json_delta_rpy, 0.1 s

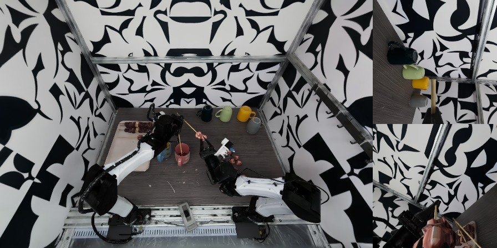R 273 -54 283, 94 30 18, 29 -37 -88, 17. L 414 48 280, 86 -45 -26, 18 -21 96, 3. Camera -128 41 909, 62 -2 -78, -2 -100 1

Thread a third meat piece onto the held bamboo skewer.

{"right": {"grip": 0.15}, "left": {"position": {"x": 0.0, "y": 0.4, "z": -0.2}, "grip": 0.00}}
